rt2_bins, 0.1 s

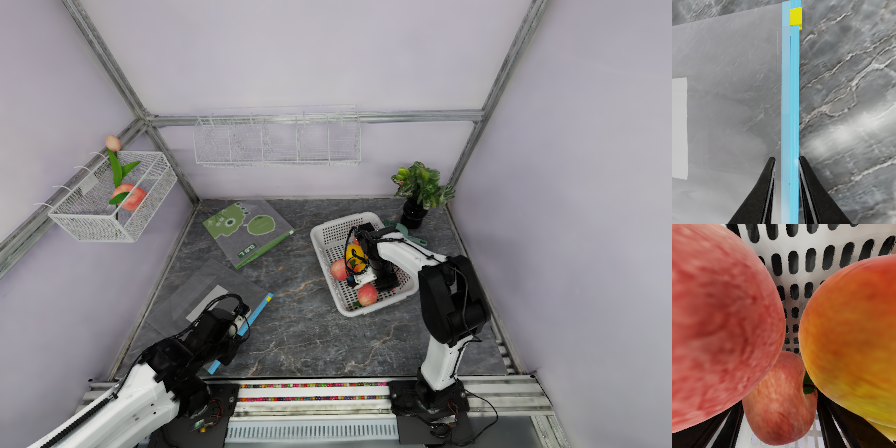R 314 -229 48, 4 -26 -96, 98 21 -2, 68. L 151 242 21, 44 -6 -90, -50 -85 -18, 21. Camera -52 -61 791, 64 -1 -77, -2 -100 0

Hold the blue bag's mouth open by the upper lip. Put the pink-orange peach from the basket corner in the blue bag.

0 128 133 149 130 128 127 79 129 126 141 125 128 128 210
